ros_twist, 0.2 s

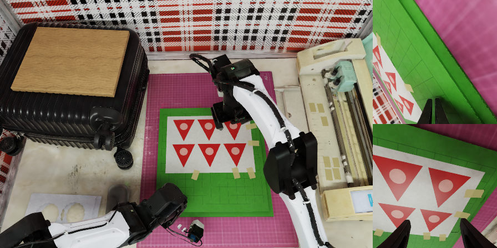R 438 -114 77, -3 -4 -100, 27 -96 3, 67. L 218 34 28, 45 -42 -78, -56 55 -62, 3. Camera 9 -13 902, 46 4 -89, 1 -100 -4

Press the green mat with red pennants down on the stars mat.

right_twist: {linear: {x: -0.209, y: -0.091, z: -0.013}, angular: {x: -0.06, y: 0.18, z: 0.03}}
right_gripper: {position: 0.057}
left_twist: {linear: {x: -0.011, y: 0.011, z: -0.034}, angular: {x: -0.01, y: -0.01, z: 0.02}}
left_gripper: {position: 0.003}
